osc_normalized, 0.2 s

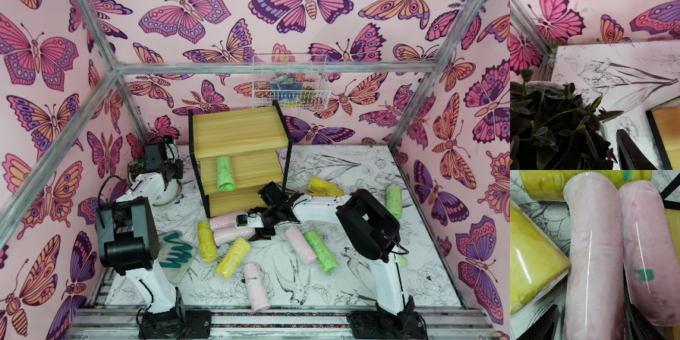R 291 95 27, -2 65 -76, 96 22 16, 65. L 495 383 153, 76 8 -64, 2 -99 -10, 27. Camera -129 66 867, 64 1 -77, 0 -100 -1

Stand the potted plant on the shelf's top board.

[0.000, 0.000, 0.000, 0.000, 0.000, 0.000, -0.45, 0.000, 0.000, 0.001, 0.000, 0.000, 0.000, 0.39]
